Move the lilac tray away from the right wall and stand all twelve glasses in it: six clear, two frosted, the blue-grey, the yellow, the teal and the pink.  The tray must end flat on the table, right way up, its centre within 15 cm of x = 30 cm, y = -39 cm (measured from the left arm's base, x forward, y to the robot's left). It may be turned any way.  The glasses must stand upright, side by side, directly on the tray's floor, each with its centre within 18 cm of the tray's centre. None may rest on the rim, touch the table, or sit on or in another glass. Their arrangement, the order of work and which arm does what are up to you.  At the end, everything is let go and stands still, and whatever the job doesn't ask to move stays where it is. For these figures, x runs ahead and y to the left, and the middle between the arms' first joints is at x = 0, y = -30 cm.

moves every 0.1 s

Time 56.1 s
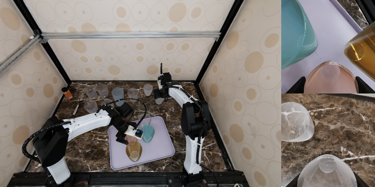C550 R539683400491587549598499520077 L491686317545587481457503410084

R500500500500500500492
R500500500500500500495
R500500500500500500495
R500500500500500500506
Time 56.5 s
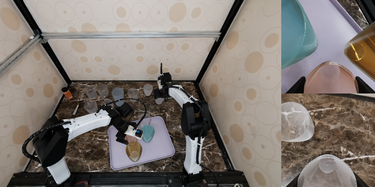C550 R539683400491587549598499520077 L491686317545587481457503410084

hold
R501495495497500499500 L496493496498500502500
R501489490495499499500 L492487492496500504500
R502477487495498499500 L491474495497499503509
R502466487496497499500 L492463499498499501509
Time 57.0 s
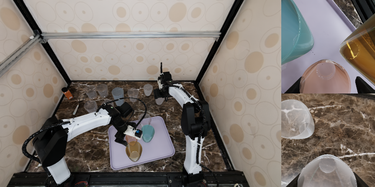C550 R539681398492589546598498520077 L490684316542588478457498410090

R502457484499496500500 L488458508500497498505
R503449481501494500500 L482455515501494496500
R505447473502493501500 L475459520502492494500
R506441470505492502500 L473464522502492493500
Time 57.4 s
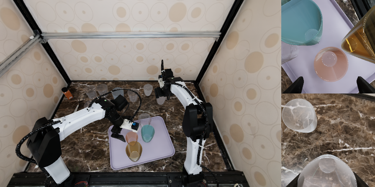C550 R540673394491589544597497524077 L485675321545587481464499407092

R507445465505491502500 L471470523502492493500
R507456458504491502500 L471474525502491493500
R507470453501490501500 L471478526503490492500
R507479451500489501500 L471479526503489492500
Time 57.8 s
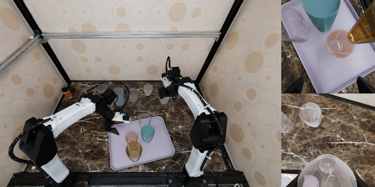C550 R543661384487587547595497531077 L474671331551585487476499403092

R508481450500489501500 L470481526504489492500
R508482449500489501500 L469484525503488492500
R507482449500489502500 L469487524503487493500
R505484449500488502500 L469489523502487493500
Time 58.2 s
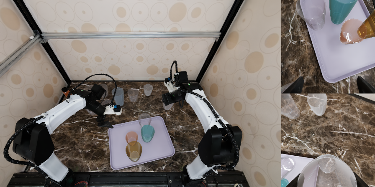C550 R547658370484588545592497539077 L463669340556583495492500400092

R503487448499488502500 L470489525503486493500
R500488446499488502500 L470488527503486492500
R497489445498488502500 L471489528503485492500
R496489444498488502500 L471489529503484492500
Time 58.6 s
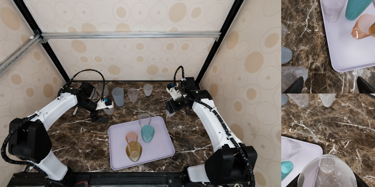C550 R548655356480588544588497547077 L452668348560580506508501400092

R494490445498489502500 L473491531503484493500
R492492445497489502500 L473492533503483493500
R489493446497490502500 L474493536503483493500
R487493446497490502500 L474492539503483493500
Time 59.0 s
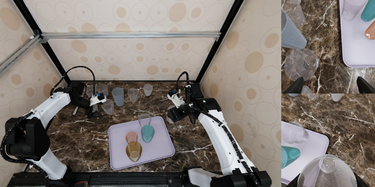C550 R547652343477588542584497554077 L443668357562577517525501403092

R484494447497491502500 L474490541504483493500
R481494448496491502500 L474488543505483493500
R480495450496492502500 L474488543505483493500
R480496452496494501500 L474488543505483493500
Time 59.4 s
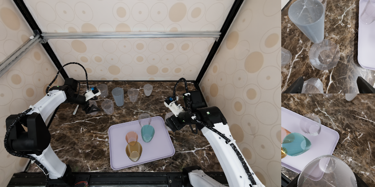C550 R541649330472587540578496563077 L434668368561574529542501409092

R480498454496496501500 L475488544506483493500
R481498457497498501500 L475488544506483494500
R481501461498499501500 L475487545506484494500
R480504464498500501500 L475487546506485495500
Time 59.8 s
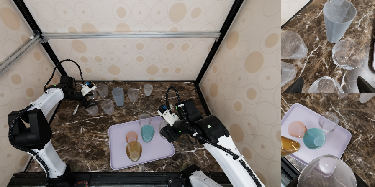C550 R532648318467586538572497569077 L426668380558571539556500417092

R477508467499499502500 L474487545507486495500
R475511470500498503500 L474488544506486496500
R476519476501498504500 L474488543506487496500
R477523482502498504500 L474488544506488497500
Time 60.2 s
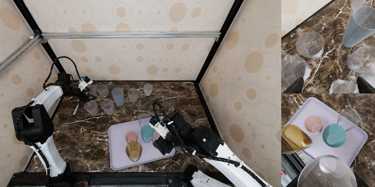C550 R523654307464587533565498576077 L419668391555568548566499425092

R480528489502498504500 L474490543507489498500
R482528494502497504500 L475491540506490499500
R487517499503499505500 L480491530506493499500
R490514501503499504500 L482492527505494500500
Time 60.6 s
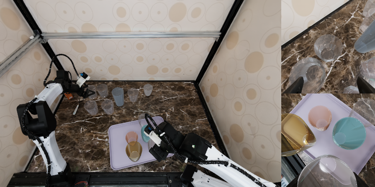C550 R519664304463588530561498579077 L414669401553566553572498430092

R491511502503499504500 L483492524505495501500
R494514501502499503500 L484492524505496501500
R495513501501499503500 L485494521505496501500
R495510501502499503500 L487495518504497501500
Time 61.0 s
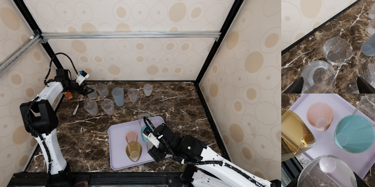C550 R518670304463588530560498580077 L411669406552565555573499432092

R495507501502500503500 L488495516504497501500
R496505501 L489494515504498501500
R497504500501500502500 L491495511503498501500
R498505500 L491496510503498501500
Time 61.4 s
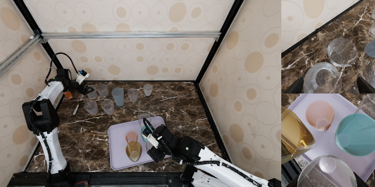C550 R517673304462587530560498580077 L410671409552565556573500432092

R499507499 L492498509503498501500
R499507499500500501500 L493498509503498501500
R499504499 L493495509504498501500
L493493509504498502500
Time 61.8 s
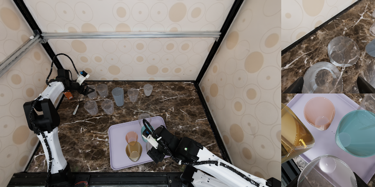C550 R517675304462588530560498580077 L410673409552565555573498432092

L493491509505498502500
L493490509505498502500
L493490509505498502500
L492491509505498502500
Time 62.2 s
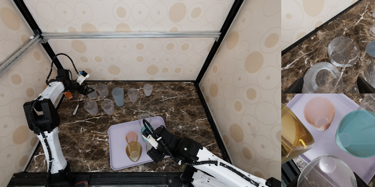C550 R517675304462587530560498580077 L410672410552565556574499432092

R499499499 L493491508504498502500
R499498499 L494494506503498501500
L495497503
L497500501
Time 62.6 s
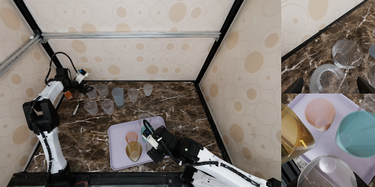C550 R517675304461587531560499580077 L408670412551563559575502433092

hold
hold
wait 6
R500506500 L500507501501501500500
R499512500501500501500 L500514502502501501500
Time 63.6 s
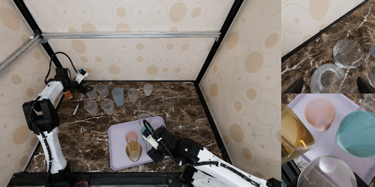C550 R517676304461587531560499580077 L408670412550563559575503434092

R500518499 L500517500500501500500
R499519499500500500500 L501520497
R498510502 L501513497
R497503503 L501508497
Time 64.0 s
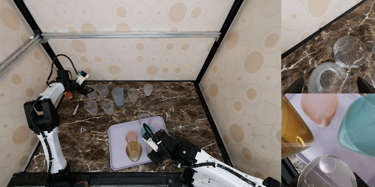C550 R517681303461587530560499580077 L408674412550563559575502434092

R497500503 L501504498
R499500502 L501503499
R499501502 L500511501501501500500
R500502501 L499519505502500501500
